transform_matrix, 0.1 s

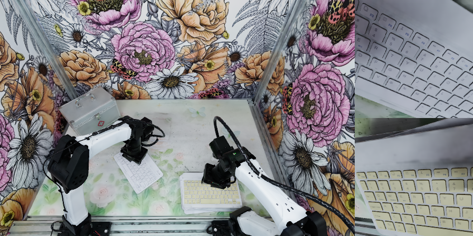R 150 -190 122, 4 32 -95, -20 -92 -32, 40. L 274 128 75, -8 12 -99, -42 -90 -7, 40. Camera -147 -66 877, 65 0 -76, -1 -100 0
right matrix: 0.980 -0.198 0.035 0.150 -0.198 -0.925 0.324 -0.190 -0.031 -0.324 -0.945 0.122; gripper: 0.040
left matrix: 0.904 -0.421 -0.079 0.274 -0.411 -0.904 0.116 0.128 -0.120 -0.072 -0.990 0.075; gripper: 0.040

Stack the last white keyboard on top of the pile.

right matrix: 0.933 -0.346 0.096 0.163 -0.358 -0.879 0.314 -0.155 -0.024 -0.328 -0.944 0.118
left matrix: 0.848 -0.518 -0.114 0.290 -0.517 -0.855 0.035 0.134 -0.115 0.029 -0.993 0.076
